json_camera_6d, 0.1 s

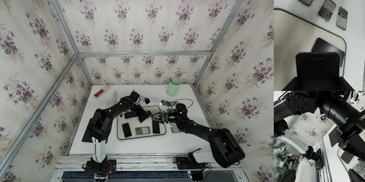R 110 181 756, -100 6 5, 6 5 100, 76. L 69 189 885, 70 52 48, 33 37 -87, 57. Camera 899, -1 -67 -75
{"right": {"position": [0.110, 0.181, 0.756], "rotation": [-0.054, -0.997, 0.056, 0.056, 0.053, 0.997], "gripper": 0.076}, "left": {"position": [0.069, 0.189, 0.885], "rotation": [0.628, -0.773, -0.087, 0.330, 0.366, -0.870], "gripper": 0.057}}

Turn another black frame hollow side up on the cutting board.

{"right": {"position": [0.105, 0.177, 0.742], "rotation": [-0.033, -0.998, 0.044, 0.000, 0.044, 0.999], "gripper": 0.076}, "left": {"position": [0.072, 0.158, 0.837], "rotation": [0.402, -0.901, -0.164, 0.266, 0.287, -0.920], "gripper": 0.051}}
